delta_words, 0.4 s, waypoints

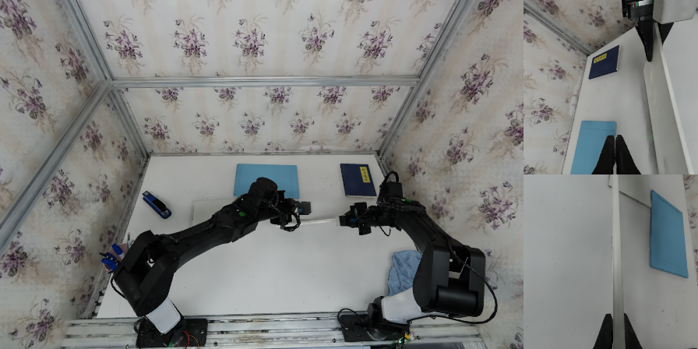R 284 763 445, -68 67 31, -11 -51 86, 5. L 120 674 451, 77 44 47, 10 64 -76, 0. Camera 882, 1 76 65, 100 -2 0

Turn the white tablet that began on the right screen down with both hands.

R right 12 up 19 away 44 tipaway 23 cw 6 close 5 L left 13 down 48 away 31 tipaway 14 ccw 7 tipleft 6
